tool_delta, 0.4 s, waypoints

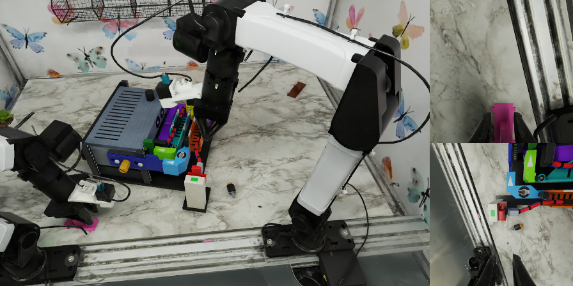R -18 451 463, -19 97 -11, 18 15 97, 21. L -296 635 378, 34 94 -5, -14 0 -99, 27. Camera 685, -1 72 69, 100 1 0

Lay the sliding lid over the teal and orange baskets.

R500500500500500500499 L473503509499499502499
